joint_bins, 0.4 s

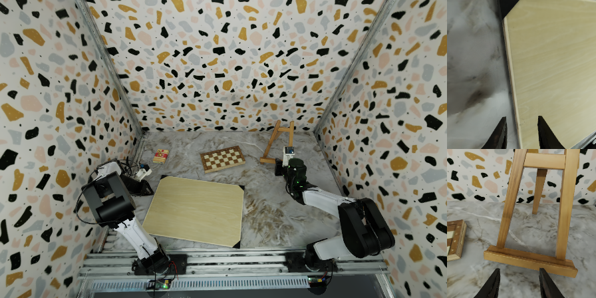R joints 14 85 36 27 13 4, 418 -237 148, 93 1 -36, 1 -100 2, 42. L joints 33 110 75 -65 25 47, 294 410 53, 9 -45 -89, -21 -88 43, 31. Camera -117 75 888, 63 -3 -77, -2 -100 2

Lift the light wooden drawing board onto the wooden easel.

153 116 135 72 131 163 80 128 128 128 128 128 128 81
